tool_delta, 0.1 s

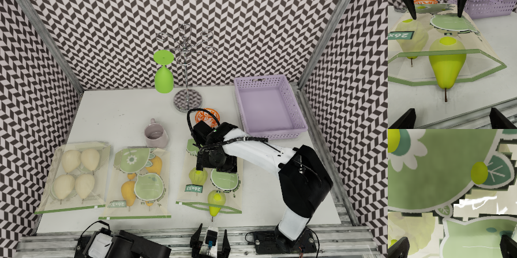R 65 779 333, 0 100 2, 99 0 -10, 94. L 46 820 126, 24 33 91, 97 -2 -25, 80. Camera 861, -2 83 55, 100 2 0

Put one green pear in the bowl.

R532501525497505502500 L499499502500500501499
